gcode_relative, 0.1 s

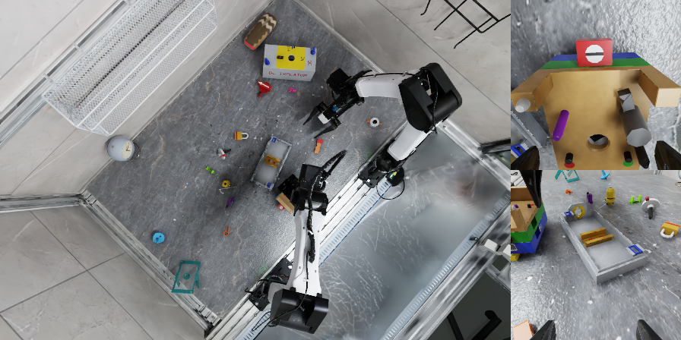R 287 -207 57, 13 94 -32, 99 -14 1, 61. L 172 13 78, 3 -2 -100, -100 6 -3, 88. Camera 289 91 928, 5 -5 -100, -73 -68 0

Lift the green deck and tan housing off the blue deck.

T1 G91 G1 X0.0 Y0.0 Z0.0 A0.0 B0.0 C0.0 S60.0
T2 G91 G1 X-0.1 Y0.2 Z-2.1 A0.1 B0.1 C-0.1 S87.6
